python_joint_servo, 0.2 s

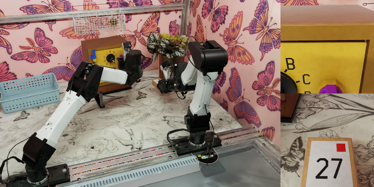R joints -6 83 21 34 -13 -8, 366 -301 96, 88 15 -45, 17 -99 1, 48. L joints -54 148 120 28 -60 1, 502 -128 209, 99 12 0, 12 -99 -1, 37. Camera -685 148 715, 82 -26 -51, -30 -95 0
right.servo_j([-0.102, 1.445, 0.369, 0.585, -0.233, -0.143])
right.gripper.move(0.048)
left.servo_j([-0.939, 2.587, 2.100, 0.487, -1.048, 0.010])
left.gripper.move(0.037)

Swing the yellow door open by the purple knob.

right.gripper.move(0.004)
left.servo_j([-0.939, 2.583, 2.105, 0.484, -1.050, 0.010])
left.gripper.move(0.032)
